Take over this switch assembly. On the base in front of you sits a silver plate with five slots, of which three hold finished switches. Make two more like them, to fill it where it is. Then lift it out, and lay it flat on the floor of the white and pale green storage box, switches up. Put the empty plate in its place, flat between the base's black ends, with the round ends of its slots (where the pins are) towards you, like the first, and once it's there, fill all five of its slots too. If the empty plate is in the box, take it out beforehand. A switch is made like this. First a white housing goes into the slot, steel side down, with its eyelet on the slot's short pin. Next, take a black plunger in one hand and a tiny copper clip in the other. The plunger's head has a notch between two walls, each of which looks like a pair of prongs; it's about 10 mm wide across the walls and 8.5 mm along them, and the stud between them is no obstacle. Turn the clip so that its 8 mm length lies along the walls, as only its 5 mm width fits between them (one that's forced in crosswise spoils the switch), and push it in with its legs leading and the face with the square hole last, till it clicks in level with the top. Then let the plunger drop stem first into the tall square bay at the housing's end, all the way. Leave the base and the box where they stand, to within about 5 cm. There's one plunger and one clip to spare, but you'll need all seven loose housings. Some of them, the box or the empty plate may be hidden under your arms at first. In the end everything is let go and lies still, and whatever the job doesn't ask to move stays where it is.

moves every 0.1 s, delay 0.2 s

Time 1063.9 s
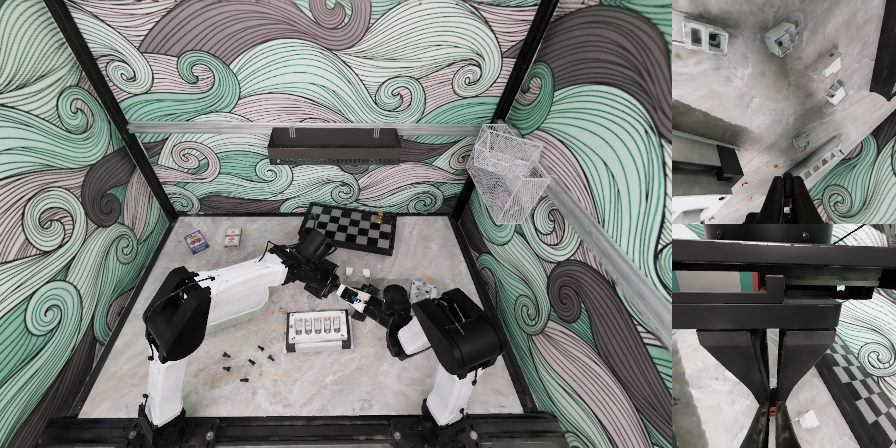C546 R501688363426519565549450571005 L500691368547584527547450573007

R502505501498502499495 L507495495500503497494
R502505501498502499495 L507495495500503497494
R502505501498502499495 L507495495500503497494
R502505501498502499495 L507495495500503497494
R502505501 L507495495500503497494
R502505501498502499495 L507495495500503497494
R502505501 L507495495500503497494
R502505501 L507495495500503498494
R502505501 L507495495500503498494
R504504498497501499495 L507495495500503497494
R506504495496501499495 L507495495500503497494
R506504494495501499495 L507495495500503498494
R508498493497501499495 L507495495500502498494
R510493492499502500495 L506495496500502498494
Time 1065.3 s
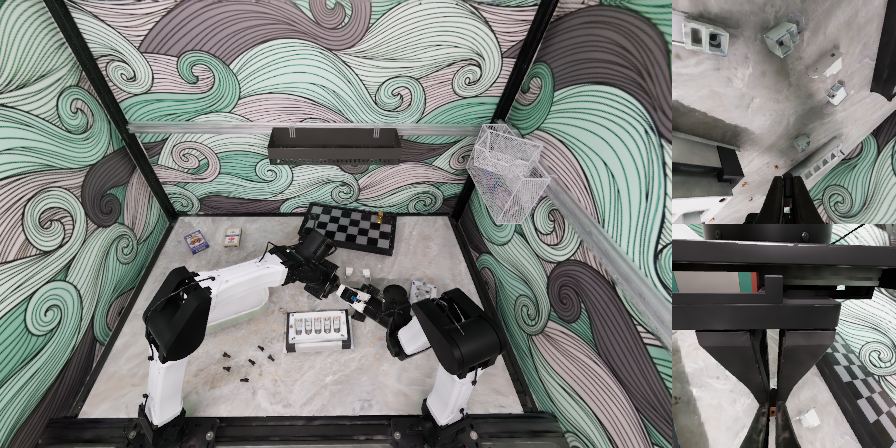C546 R501688363427520565549450571005 L501691368548584527547450573007

R509493493 L505496498
R506494495 L502496500
R504495498 L500497502
R504495498 L499497502
